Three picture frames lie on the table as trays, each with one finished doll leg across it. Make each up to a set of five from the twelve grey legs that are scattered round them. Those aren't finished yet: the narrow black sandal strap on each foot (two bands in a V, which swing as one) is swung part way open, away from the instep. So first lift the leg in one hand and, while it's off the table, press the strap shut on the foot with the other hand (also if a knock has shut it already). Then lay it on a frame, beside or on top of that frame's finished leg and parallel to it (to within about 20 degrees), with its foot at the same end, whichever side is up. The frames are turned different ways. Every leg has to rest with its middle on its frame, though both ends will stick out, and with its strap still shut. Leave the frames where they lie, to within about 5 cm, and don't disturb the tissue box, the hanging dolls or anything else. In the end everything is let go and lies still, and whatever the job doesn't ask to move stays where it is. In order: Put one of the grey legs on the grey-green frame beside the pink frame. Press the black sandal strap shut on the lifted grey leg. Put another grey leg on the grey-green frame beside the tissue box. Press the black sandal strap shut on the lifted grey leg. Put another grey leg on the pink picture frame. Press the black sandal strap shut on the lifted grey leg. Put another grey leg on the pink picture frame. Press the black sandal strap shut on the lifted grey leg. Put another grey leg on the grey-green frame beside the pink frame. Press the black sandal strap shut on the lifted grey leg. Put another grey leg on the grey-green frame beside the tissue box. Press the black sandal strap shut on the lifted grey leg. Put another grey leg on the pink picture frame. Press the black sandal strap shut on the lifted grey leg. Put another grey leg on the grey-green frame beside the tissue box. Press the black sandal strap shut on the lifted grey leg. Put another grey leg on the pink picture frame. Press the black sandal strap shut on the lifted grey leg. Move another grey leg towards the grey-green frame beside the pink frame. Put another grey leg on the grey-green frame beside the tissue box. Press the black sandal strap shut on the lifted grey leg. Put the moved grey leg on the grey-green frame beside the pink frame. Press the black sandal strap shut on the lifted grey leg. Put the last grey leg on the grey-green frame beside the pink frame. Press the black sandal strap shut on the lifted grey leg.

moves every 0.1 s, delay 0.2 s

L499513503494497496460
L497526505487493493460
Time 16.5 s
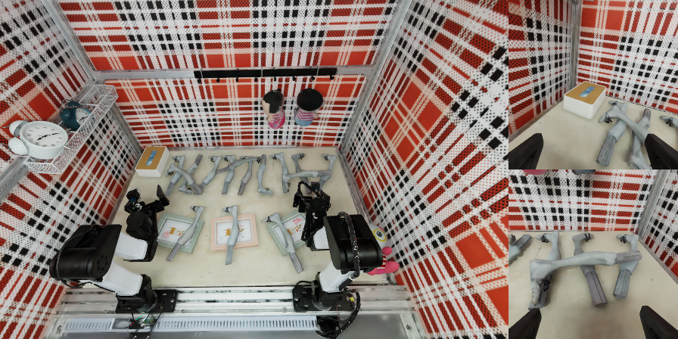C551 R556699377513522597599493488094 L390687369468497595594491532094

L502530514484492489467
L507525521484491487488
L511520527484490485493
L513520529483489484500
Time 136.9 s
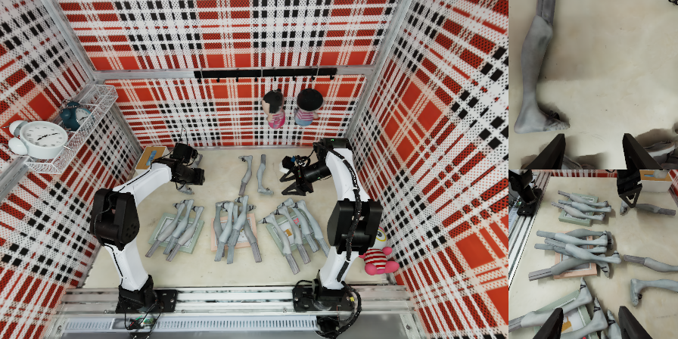C551 R522664358419559500498498600053 L428699396511590542599495484052

L463514532495504506500
L468523528496503504500
L471530526497502503500
L480538515496502502500
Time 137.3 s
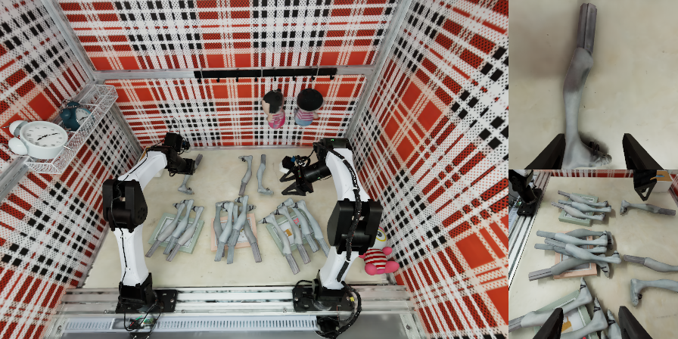C551 R522664358419559500498498600053 L416702411507591541599501483052

L489541507496502501500
L497536503497503501500
L500531502
L500528499498502500500
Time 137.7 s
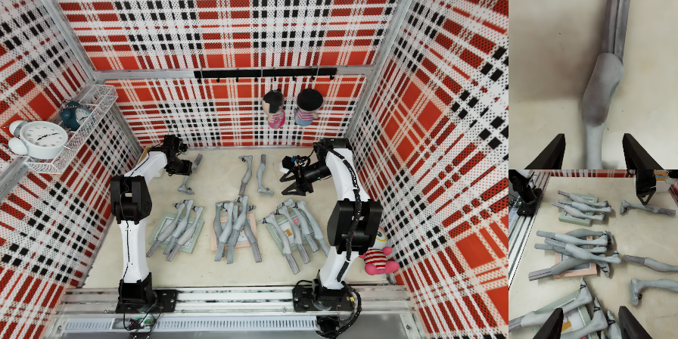C551 R522664358419559500498498600053 L411713415505592538599502483052

L500527496497501500500
L500520496497501500500
L500515496497501500500
L500512495
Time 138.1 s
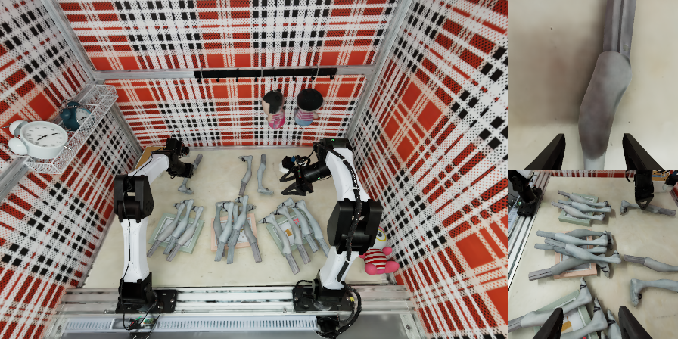C551 R522664358419559500498498600053 L411718416505592538598502483052

L500511495
L500510495
L500510495
L500510495
L500508496
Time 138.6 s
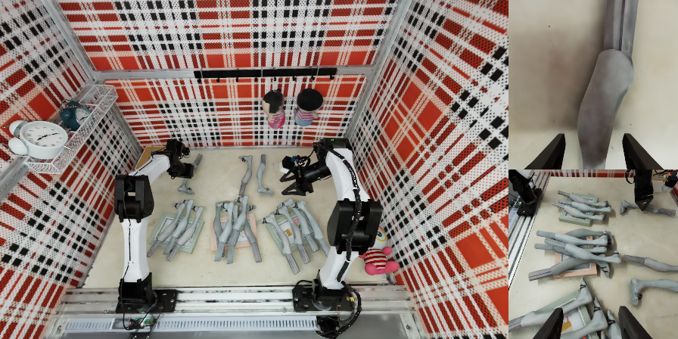C551 R522664358419559500498498600053 L411719416505593537598502483052

L500505497
hold
hold
hold
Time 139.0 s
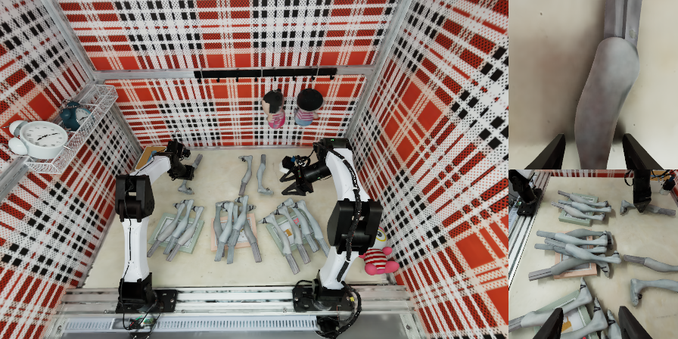C551 R522664358419559500498498600053 L411722414505593535598502482052

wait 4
R504513510494507491490 L500499500500500500460
R508527521489514482490 L500498500500500500460
R507541538486522473494 L500499500500500500474
R504551556488527468500 L500499500500500500483
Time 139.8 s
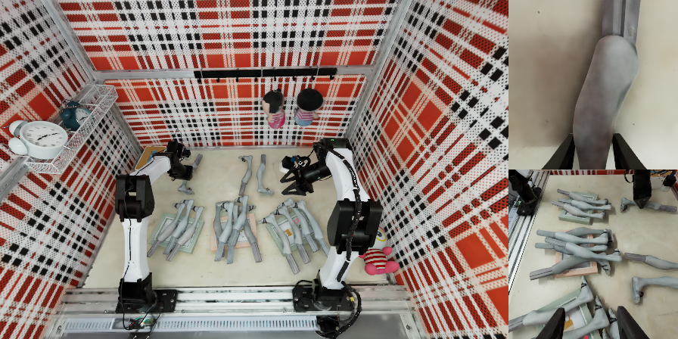C551 R524666358423563499503505600044 L411722414505593535598502481026

R499554579497534466500 L499492492496499500483
R497552598506540465500 L498485483492498500483
R492545611515547467500 L493460493497489500490
R487537620522552470500 L489436506504479499490
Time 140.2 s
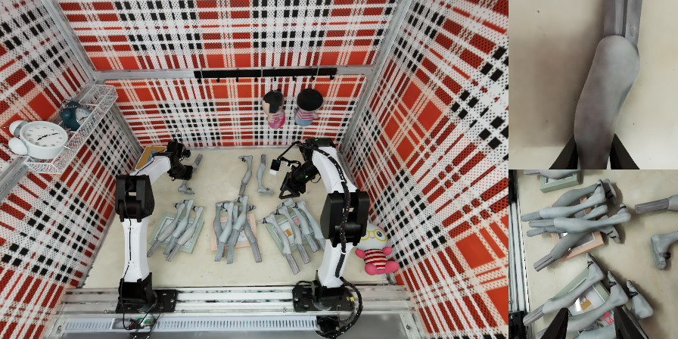C551 R523683364448585491530528591044 L411721413505594533598501481026

R479528623530558477500 L484431501508462499490
R472519624537561482500 L480436490509449499490
R464508619543563491500 L478455471506440499490
R456499616549562498500 L478470463504435500490
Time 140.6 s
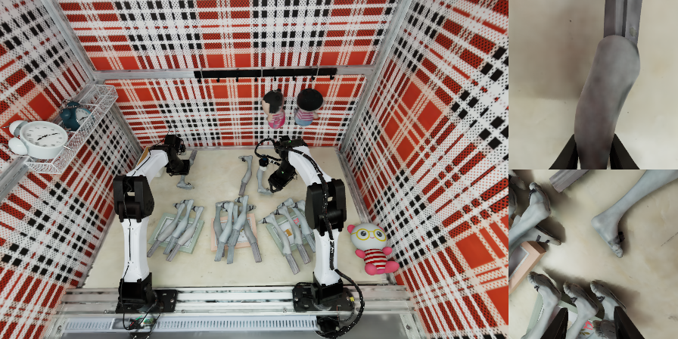C551 R518699383483598508572506569044 L409709413498594534600500507026

R450490607552559507500 L479481461503433500490
R447482599554556513500 L480485461503433501490
R444475588554548518500 L478484461504432502490
R442470579553541522500 L477480461505432503490
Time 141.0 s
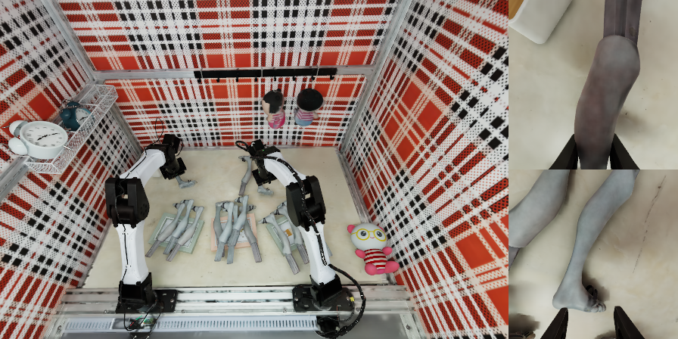C551 R506709400509593536595481525044 L406706403480595525578500562026

R449481570546531521500 L478478467507434503490
R457492565540523520500 L480476474509437503490
R471501560533516517500 L481485485510447504490
R481505556528511514500 L482499490508456504490
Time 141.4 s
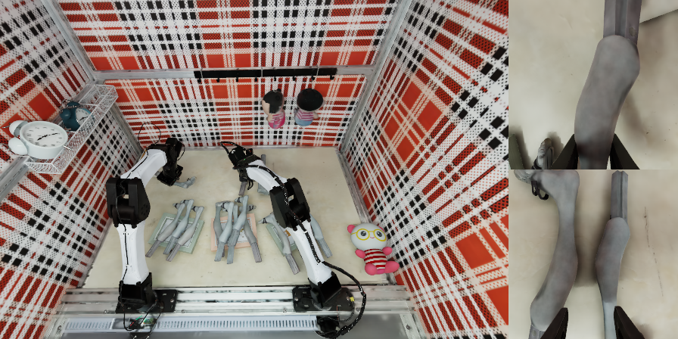C551 R494713410518582555598483492044 L402704396469594511528498596026

R485510550523507512500 L485519488502470504490
R486517543519504510500 L486530486498481505490
R489520537515503508500 L488528486496489505490
R492523532512503507500 L491523488496494505490
